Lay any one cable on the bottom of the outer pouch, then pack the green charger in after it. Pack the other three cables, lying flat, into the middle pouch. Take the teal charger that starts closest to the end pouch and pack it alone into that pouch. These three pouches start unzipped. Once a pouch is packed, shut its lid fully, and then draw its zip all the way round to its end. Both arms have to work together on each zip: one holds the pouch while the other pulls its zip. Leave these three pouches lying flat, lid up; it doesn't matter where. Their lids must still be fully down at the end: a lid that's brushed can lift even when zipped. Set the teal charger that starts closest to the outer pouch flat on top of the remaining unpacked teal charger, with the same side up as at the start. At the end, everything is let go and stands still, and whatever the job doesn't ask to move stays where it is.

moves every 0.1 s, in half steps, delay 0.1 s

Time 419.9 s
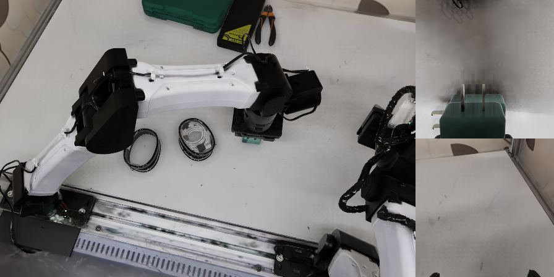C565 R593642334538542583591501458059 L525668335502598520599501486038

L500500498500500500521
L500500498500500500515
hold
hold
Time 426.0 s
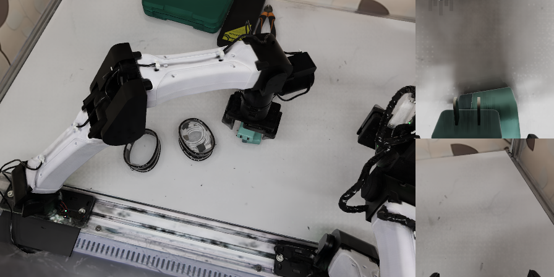C565 R593642334538542583591501458059 L523669336499600499595501468071

hold
hold
L498498500500500500460
L498498500500500500460
L498498502500500500476
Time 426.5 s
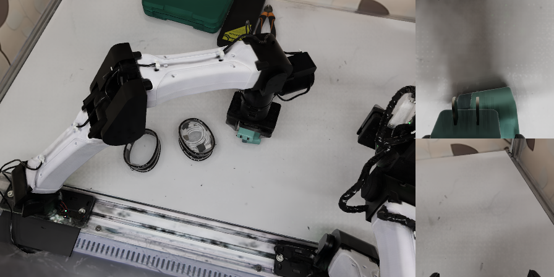C565 R593642334538542583591501458059 L523669336499600499595501468046

L500498502500500500493
L500498502500500500493
L500498500500500500493
L500490502
L500484500
L506482501502488500490
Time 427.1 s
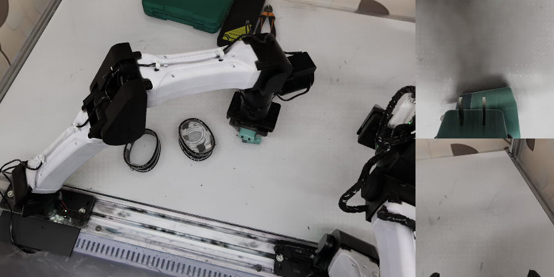C565 R593642334538542583591501458059 L523669336499600499595501468038

L512484498500478500490
L516492497500468500490
L513502493498462502490
L506504491499470504490
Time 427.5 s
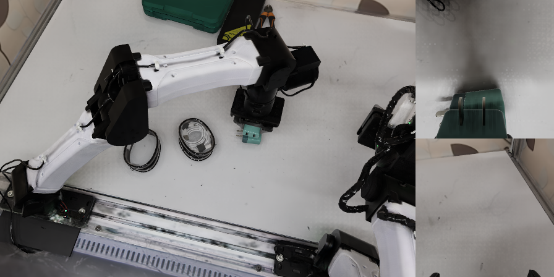C565 R593642334538542583591501458059 L526667337501600499597499478038

L502508489499480504490
L500508490499488504490
L498508490500492502490
L498510492500494502490
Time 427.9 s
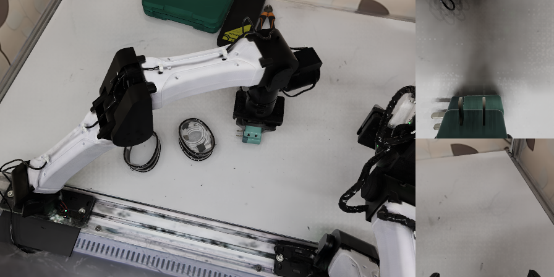C565 R593642334538542583591501458059 L526668337500600499599500485038

L498510492
L505500495
L505500495
L505500495
L505500495
L505500495
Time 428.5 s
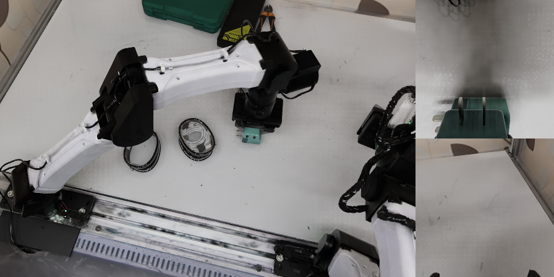C565 R593642334538542583591501458059 L525669337498600499599501486038

L505498495
L503500495
L503500495
L503500495
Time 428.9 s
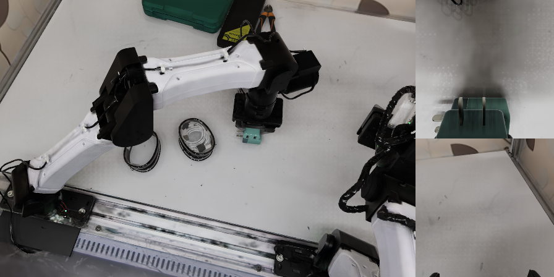C565 R593642334538542583591501458059 L525669337499600499599501487038

L504500497
hold
hold
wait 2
L500500498498500500537
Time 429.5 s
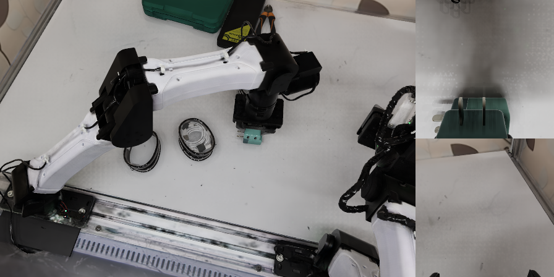C565 R593642334538542583591501458059 L526669336499600500599501487038

L500500498498500500537
L498500500498500500524
L496500503
L495500503
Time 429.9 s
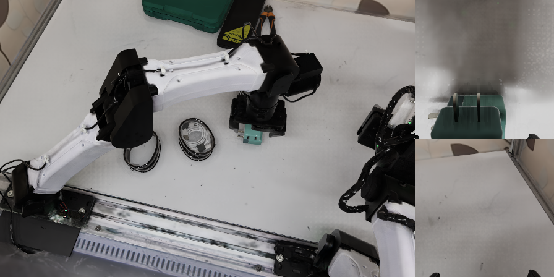C565 R593642334538542583591501458059 L526669336499600499599501487073

L496500503
L496482503
L496464501
L496444501
L492436500
L483440497499500504500
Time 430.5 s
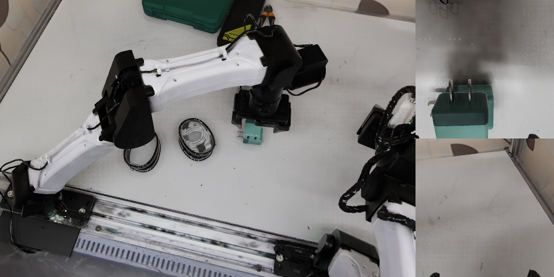C565 R593642334538542583591501458059 L529661336504600501599496487073

L474468493498500509500
L461492490495500515500
L467496491495500513500
L474496493496500511500
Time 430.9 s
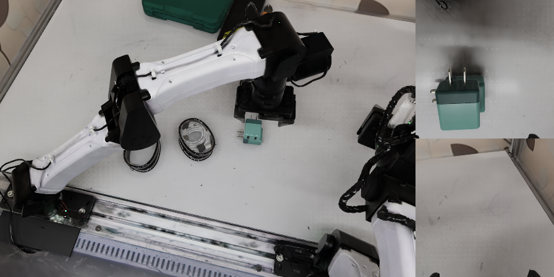C565 R593642334538542583591501458059 L529658336504600501599496487073

L476496495498500509500
L476496495498500509500
L479494496498500509500
L485486497
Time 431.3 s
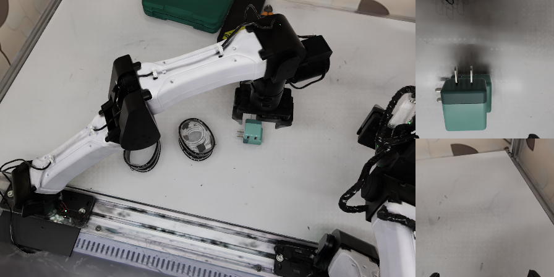C565 R593642334538542583591501458059 L528659336502600500599498487073

L485484499
L483488497
L481492496497500507500
L481492496497500507500
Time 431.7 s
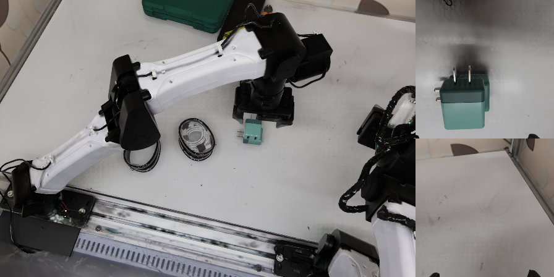C565 R593642334538542583591501458059 L528658336503600500599497487073

L481492496497500507500
L481494496497500507500
L480494494497500507500
L482496492498500509500
L482496492498500509500
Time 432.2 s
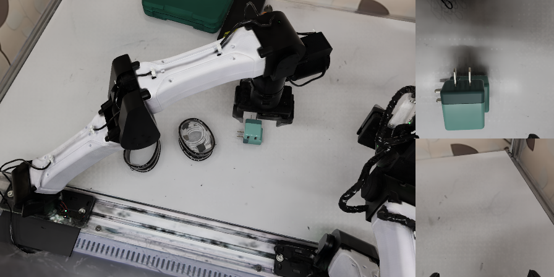C565 R593642334538542583591501458059 L528657337504600501599496487073

L482500492498500509500
L480500492498500509500
L482500492498500509500
L465490481500502500500
L449480472504506491500
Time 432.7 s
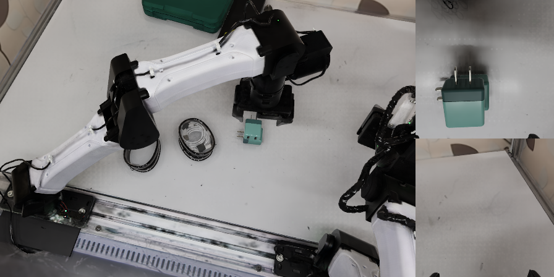C565 R593642334538542583591501458059 L527657336503600500599497487073

L446466464509506476500
L507454486521508443500
L547470498523508434500
L548488496522508438500
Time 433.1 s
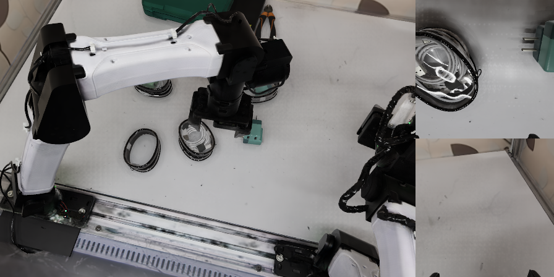C565 R593642334538542583591501458059 L502650326497600497599503485073

L546496494519508445500
L539496492518506449500
L549486498518506449500
L556486503516504452500
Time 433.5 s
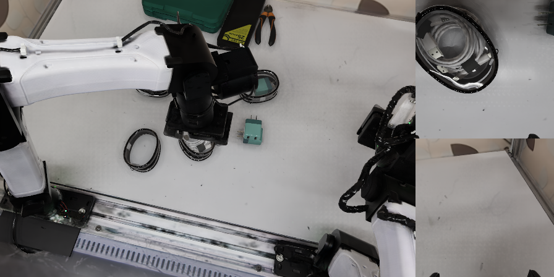C565 R593642334538542583591501458059 L495649321504600500598496482073

L559490506515502456500
L559494508514502460500
L561494510513502463500
L564494511513500465500
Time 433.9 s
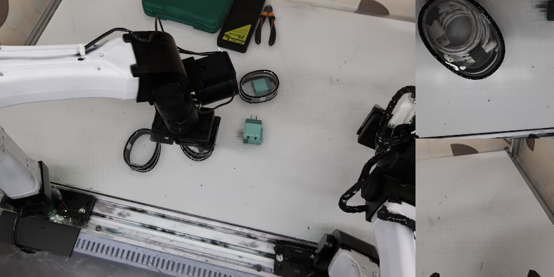C565 R593642334538542583591501458059 L490648318511599502598490480073

L564494513513500465500
L564494511511500465500
L562494512511500465500
L562492512511500465500
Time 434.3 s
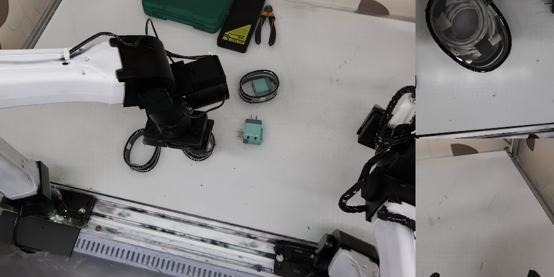C565 R593642334538542583591501458059 L488648317512599502597489480073

L568494514511500467500
L573494517511498467500
L578496520510498469500
L576498521510498469500
